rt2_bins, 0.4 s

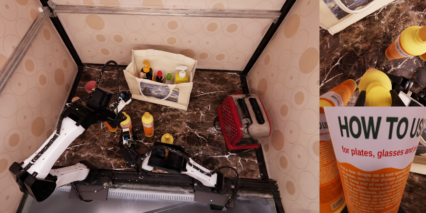R 243 151 82, 96 27 0, 27 -96 -2, 46. L 246 152 234, 40 -37 -84, -67 -74 0, 30. Camera -119 -42 977, 50 3 -87, 6 -100 0

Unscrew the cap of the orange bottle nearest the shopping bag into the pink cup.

0 129 127 127 129 128 126 255 121 128 128 126 128 234 255
